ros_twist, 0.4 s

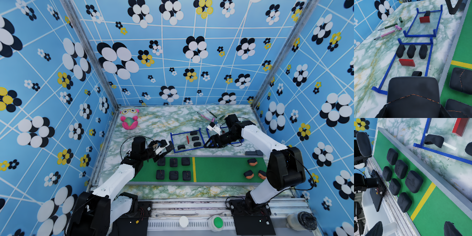R 280 -112 160, -7 78 -62, 36 -56 -75, 66. L 277 126 153, 49 -76 -42, -87 -43 -24, 52. Camera -112 64 893, 63 0 -77, -1 -100 -1

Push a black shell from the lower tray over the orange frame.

right_twist: {linear: {x: -0.044, y: -0.102, z: -0.024}, angular: {x: -0.29, y: -0.19, z: -0.06}}
right_gripper: {position: 0.066}
left_twist: {linear: {x: -0.054, y: 0.120, z: -0.033}, angular: {x: 0.32, y: 0.04, z: -0.16}}
left_gripper: {position: 0.038}
